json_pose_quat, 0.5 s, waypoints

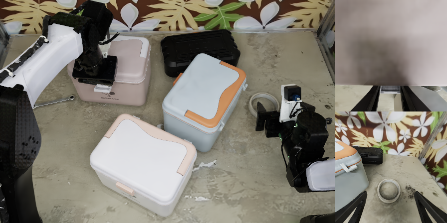R 354 -295 104, 96 0 -29, 3 -99 10, 96. L 419 173 136, 22 -3 -97, -12 -99 0, 40. Camera -98 16 789, 54 -2 -84, -3 -100 0
{"right": {"position": [0.354, -0.295, 0.104], "rotation": [0.031, 0.802, 0.040, 0.596], "gripper": 0.096}, "left": {"position": [0.419, 0.173, 0.136], "rotation": [0.009, 0.992, -0.060, 0.112], "gripper": 0.040}}

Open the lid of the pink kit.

{"left": {"position": [0.420, 0.173, 0.140], "rotation": [0.008, 0.991, -0.063, 0.120], "gripper": 0.026}}
